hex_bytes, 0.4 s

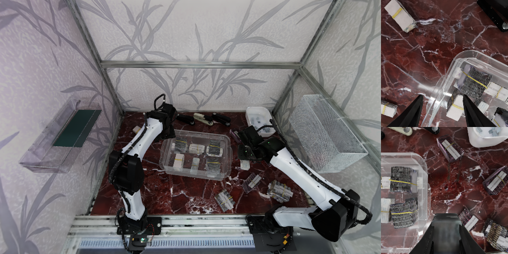R 273 696 400, 6 88 46, 99 0 -13, 31. L -138 719 513, -11 94 31, 95 1 31, 64. Camera 883, 1 77 63, 100 -1 0

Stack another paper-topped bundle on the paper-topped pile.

800800800800800800C359C96C38F689D83465B3EE
